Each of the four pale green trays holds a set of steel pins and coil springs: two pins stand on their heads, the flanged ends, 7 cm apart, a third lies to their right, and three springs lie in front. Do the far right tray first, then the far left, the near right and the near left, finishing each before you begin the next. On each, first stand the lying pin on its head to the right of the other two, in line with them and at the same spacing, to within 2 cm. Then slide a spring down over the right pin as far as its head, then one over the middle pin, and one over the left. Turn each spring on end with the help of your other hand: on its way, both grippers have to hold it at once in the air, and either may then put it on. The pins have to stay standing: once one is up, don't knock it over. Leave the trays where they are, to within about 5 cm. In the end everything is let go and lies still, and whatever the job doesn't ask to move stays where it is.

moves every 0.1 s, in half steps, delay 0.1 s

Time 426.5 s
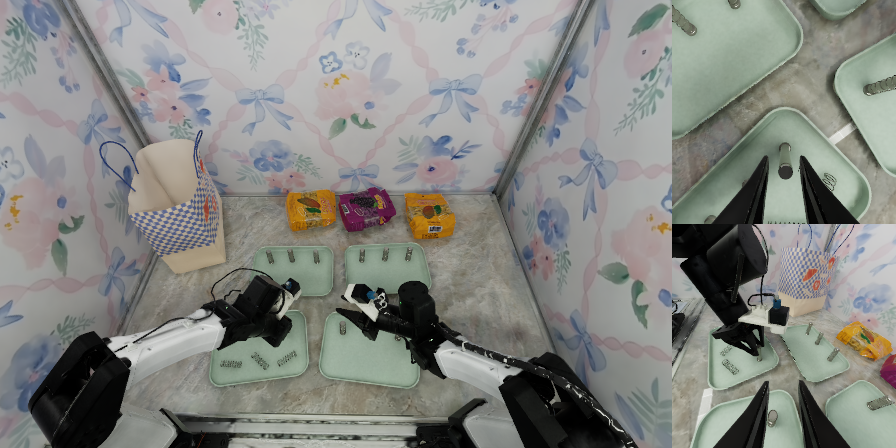C549 R496681344412525541536479591030 L460707344529588537580500440032

R499500498602472451500 L500400479500514500500
R499500498601472453500 L495430447495520504500
R499500498601472453500 L492462417490526507500
R498500499597474454500 L492480402488530508500
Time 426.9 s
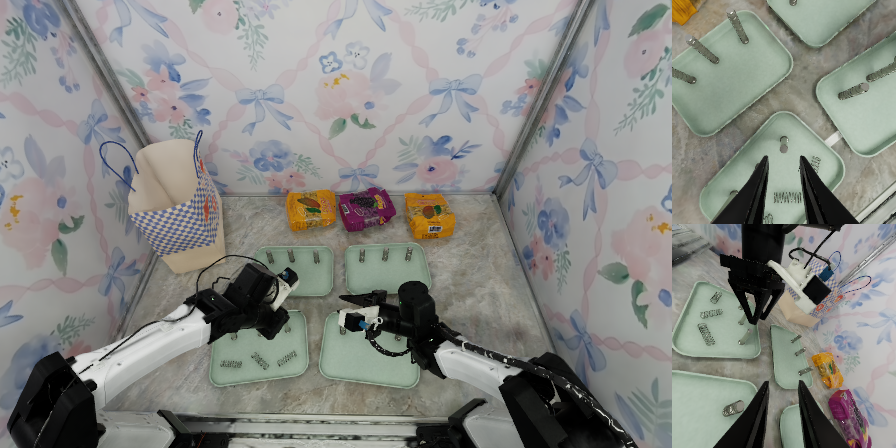C549 R496681344412525541513431571030 L461694341531587538576501435032

R498500499597474454500 L491502407490530507500
R499500498591476456500 L488526418490528507500
R499500498582478461500 L489538428490524507500
R499500498571480466500 L495530443493520504500
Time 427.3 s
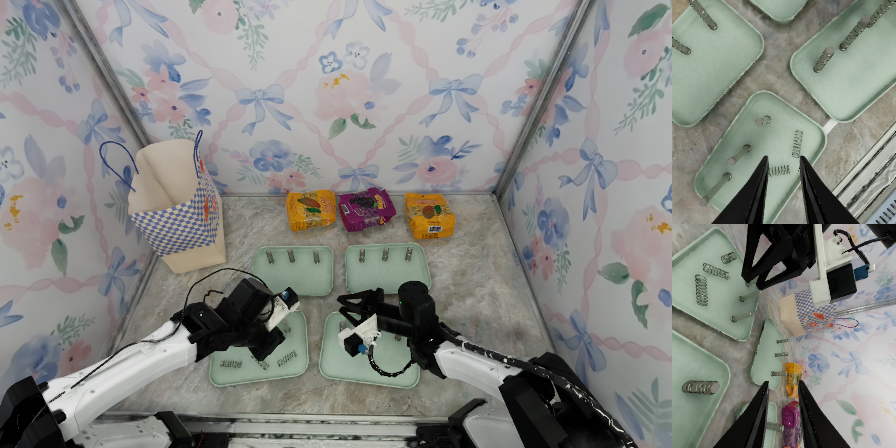C549 R496681344412525541489406533030 L459695329533590530566501425032

R499500498549486477500 L499512463496514501500
R499500498531492484500 L502508479498512499500
R499500498516496491500 L503510489499510498500
R499500498507498496500 L503516491499510498500
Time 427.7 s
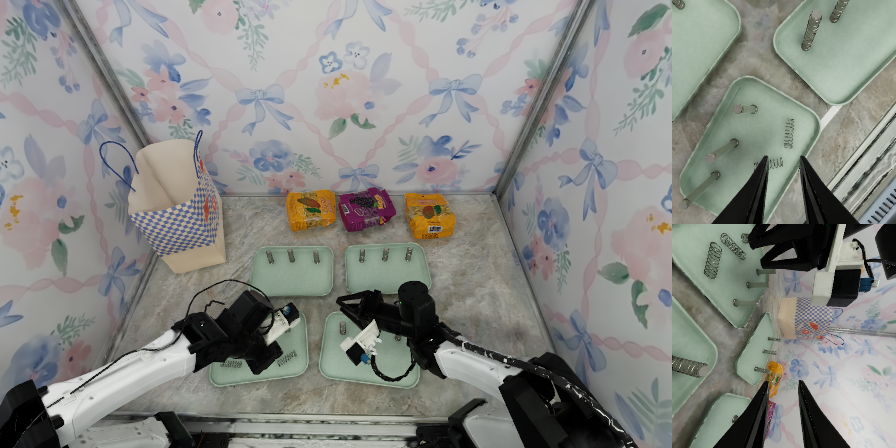C549 R496681344412525541477403509030 L458699323532591525560500420032

L505514494499508498500
L508512498499508496500
L508514500499506496500
L508516498499506498500
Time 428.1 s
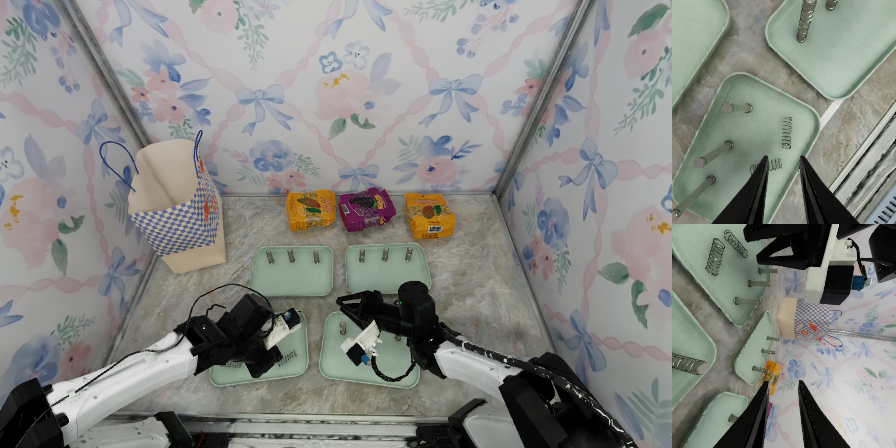C549 R495681344412525541476403506030 L458702322533592523557500418032

L506512498499506498500
L506504500
L506500500
L504500499
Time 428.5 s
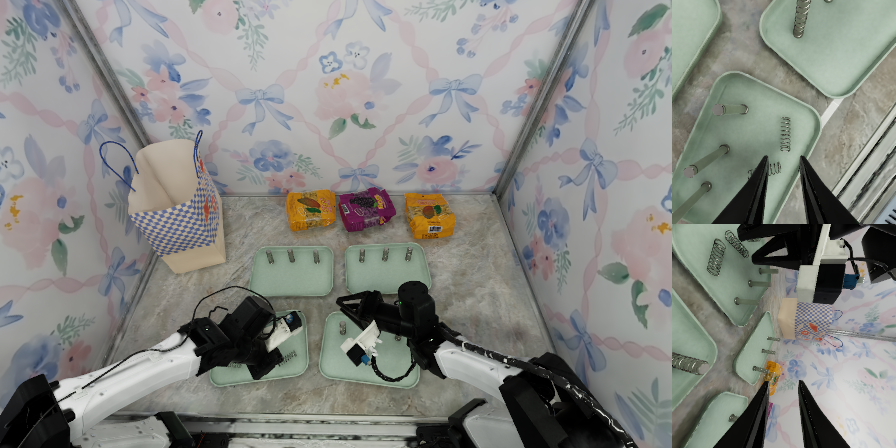C549 R496681344412525540475403506030 L459704322533592522555500417032

hold
hold
hold
hold
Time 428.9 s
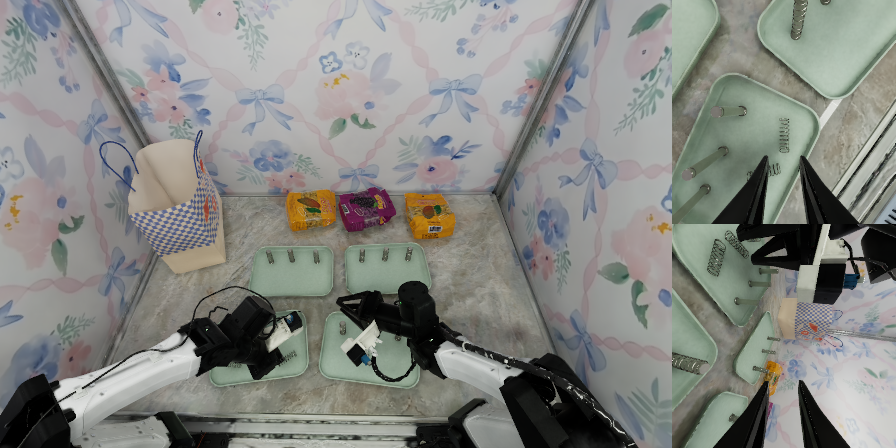C549 R496681344412525541475403506030 L459704322534591522554500416032

hold
L500520500
L500536500
L501546502
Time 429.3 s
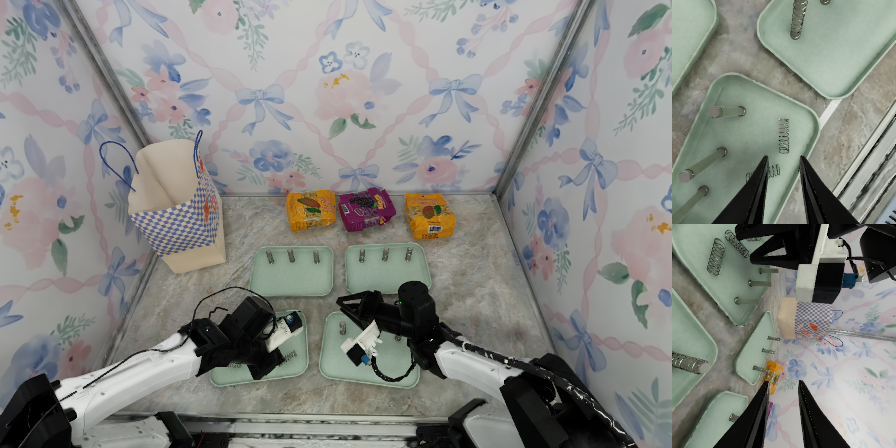C549 R496681344412525541475403506030 L459705322534591521554499416032

L504528505
L507516510
L510512512505500494500
L507518508
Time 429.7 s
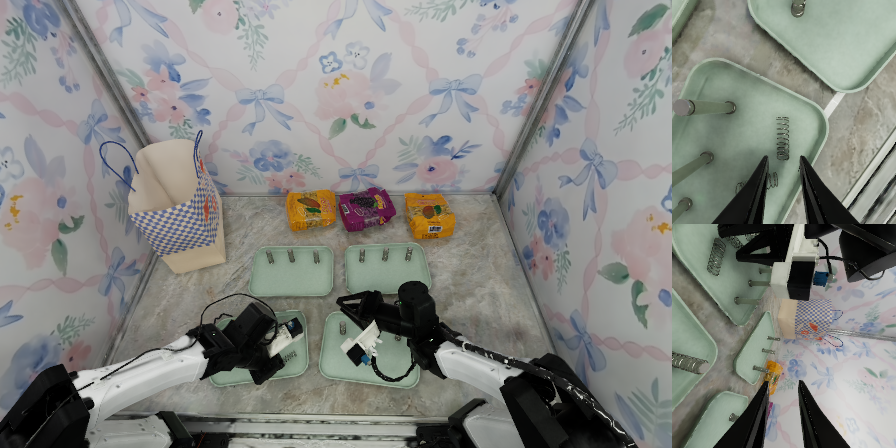C549 R496681344412525541475403506030 L459711321534592520555499416032

L504520505
L506516505
L506514505
L506514505
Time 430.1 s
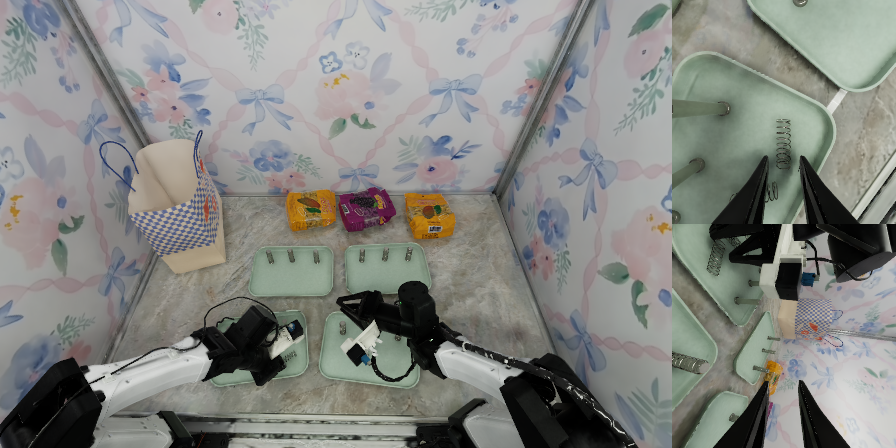C549 R496681344412525541475403506030 L459715322534592520555498416032

L503510503
L503504503
L504500505
L503498503
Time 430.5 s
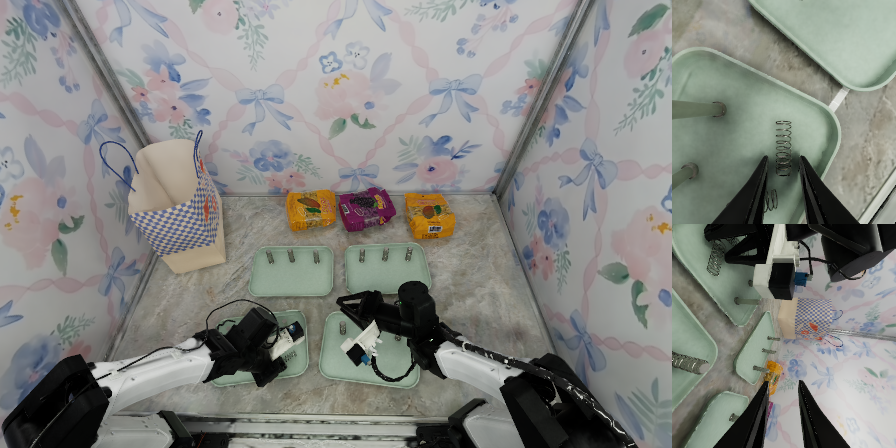C549 R496681344412525541475403507030 L459716322535591521555498416032

hold
hold
hold
L500500500501500502467
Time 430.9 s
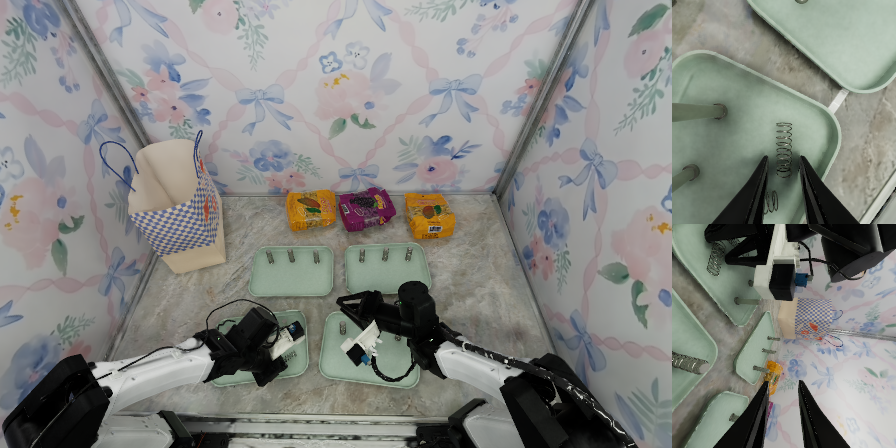C549 R496681344412525541475403507030 L459716322535591521555499416032

L500500500500500500467
L501500502500500500484
L501500502501500502484
L500500500500500500484
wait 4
L501474502
L501452502
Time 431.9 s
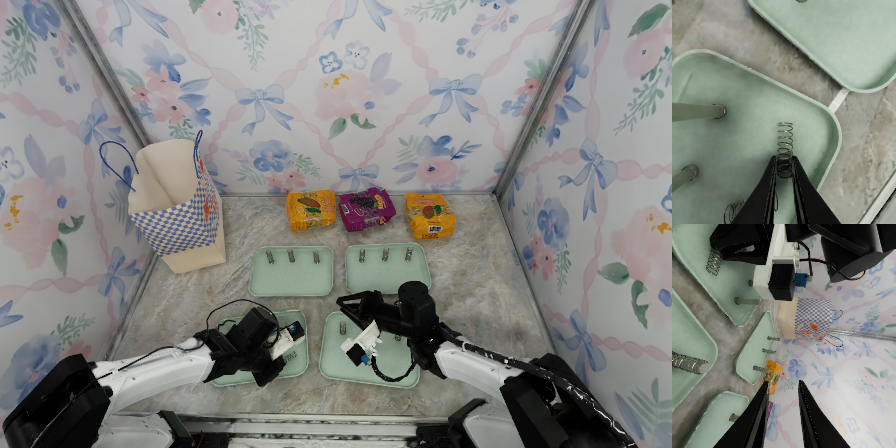C549 R496681344412525541475403507030 L459717322535591521555498416016

L502422501499496498490
L503402503498494494490
L497412497494492495490
L494420502488488493490
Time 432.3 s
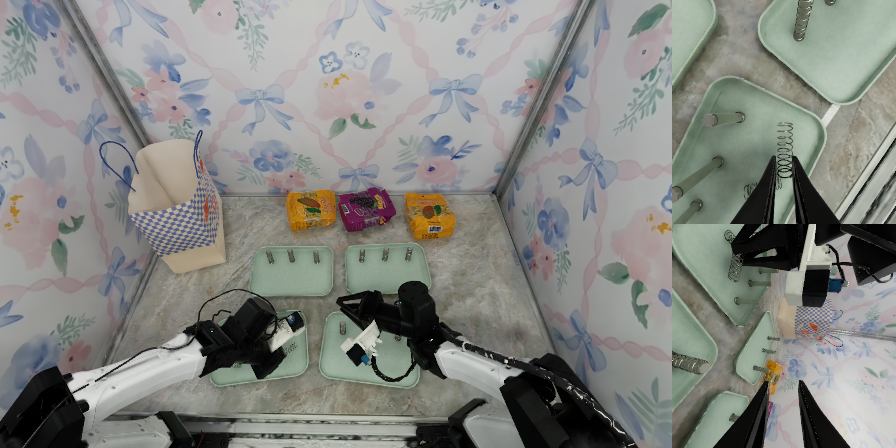C549 R496681344412525541475403507030 L461705324537590524555499417016

L496426507483482491490
L500428515482480489490
R488498508503500503500 L509438531483480486490
R477498513504500505500 L515452543481480485490
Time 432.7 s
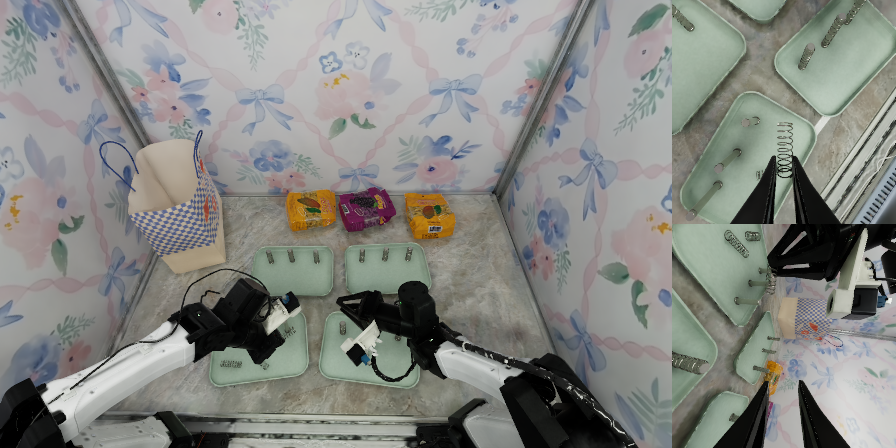C549 R496681344412525541475403507030 L461693328541588524561493421016

R470498517504500507500 L516464547481482487490
R459492523507500508507 L522464554483482484490
R452482529510500512507 L527462561484482482490
R452480529510500514500 L526466559484482482490
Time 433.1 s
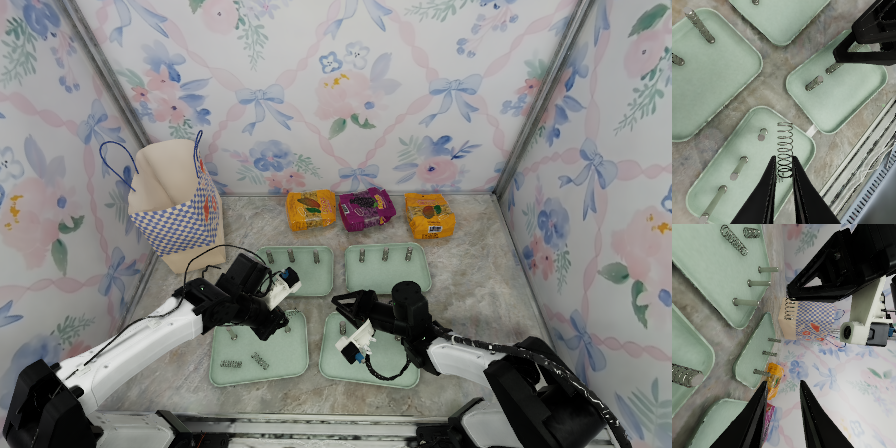C549 R492683346412524541477403507035 L464687338544587522568484428016

R445482533510502514505 L525468557484478480490
R439482535511502516505 L523470549483476478490
R450482528510502514500 L519476534486482481490
R454482526510502514500 L511482516490488486490
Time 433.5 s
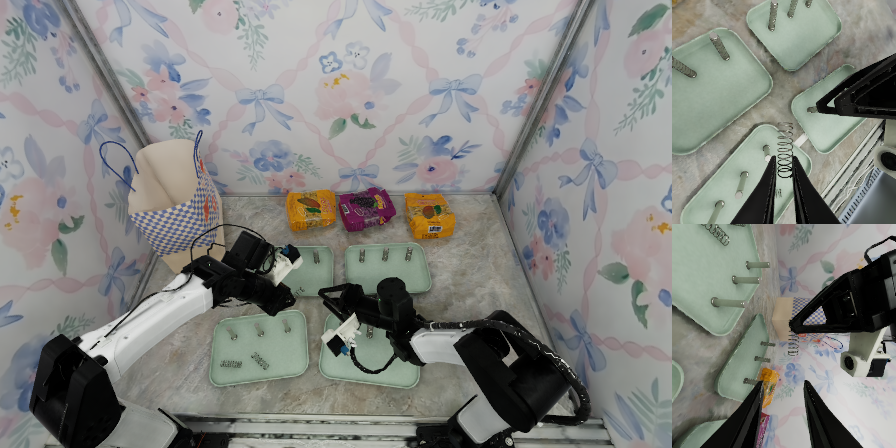C549 R484683350411519541481402505041 L467683348548585522573474437016

R459484523508502512500 L509486503493494492490
R459488523507502510500 L507488502496496493490
R462490518506502507500 L507488502498498494490
R467492514504502505500 L505488503
